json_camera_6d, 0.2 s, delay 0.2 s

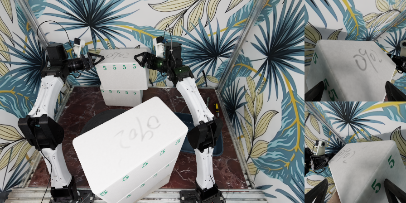R -46 -206 760, -78 -34 53, 58 -6 81, 94. L -269 -210 788, 79 -33 51, 55 2 -84, 94. Camera 877, 2 -63 -78
{"right": {"position": [-0.046, -0.206, 0.760], "rotation": [0.250, -0.937, -0.243, 0.577, -0.057, 0.815], "gripper": 0.094}, "left": {"position": [-0.269, -0.210, 0.788], "rotation": [-0.266, -0.944, -0.194, 0.549, 0.017, -0.836], "gripper": 0.094}}

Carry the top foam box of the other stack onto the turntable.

{"right": {"position": [-0.062, -0.193, 0.716], "rotation": [0.215, -0.941, -0.260, 0.521, -0.114, 0.846], "gripper": 0.094}, "left": {"position": [-0.243, -0.201, 0.743], "rotation": [-0.211, -0.951, -0.226, 0.511, 0.090, -0.855], "gripper": 0.094}}
